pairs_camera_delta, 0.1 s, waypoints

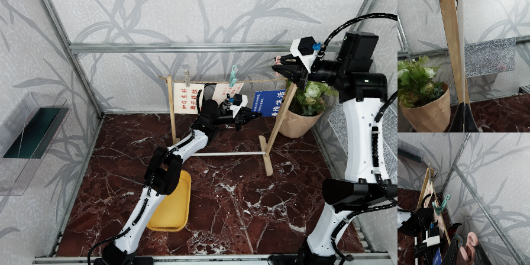R 228 -196 639, -84 -30 45, 40 -91 13, 21. L 224 -68 839, 98 -7 -19, -4 85 -52, 1. Camera 886, 0 -64 -77

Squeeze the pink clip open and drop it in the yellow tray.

R: position x=+2 y=+1 z=+11 rotation rx=-2.4 ry=-0.9 rz=-0.4 grip=-3 | L: position x=-5 y=-9 z=-2 rotation rx=-0.3 ry=-0.5 rz=-1.8 grip=-1
